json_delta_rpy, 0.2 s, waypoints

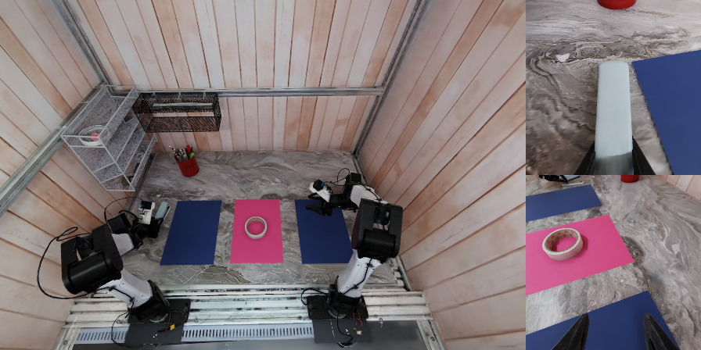R 363 -254 104, 29 81 -51, 94 -35 -1, 53. L 340 399 27, 79 -17 -59, -21 -98 1, 28. Camera -135 -60 890, 64 0 -77, -2 -100 -1

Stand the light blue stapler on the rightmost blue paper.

{"right": {"position": {"x": -0.1, "y": 0.1, "z": 0.0}, "grip": 0.57}, "left": {"position": {"x": -6.8, "y": -8.2, "z": 17.9}, "rotation": {"roll": -0.1, "pitch": 0.2, "yaw": 0.0}, "grip": 0.00}}
